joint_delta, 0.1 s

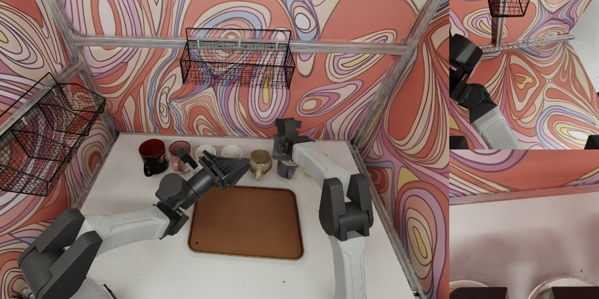R joints 14 131 111 -28 11 15, 565 -185 75, 70 -3 -72, -7 -100 -4, 6. L joints -38 92 47 66 13 -90, 313 -39 318, 59 -73 35, -29 21 93, 32. Camera -85 -11 790, 69 5 -72, 6 -100 -1

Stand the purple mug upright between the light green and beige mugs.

R500500500500500500515 L500500500500500500499
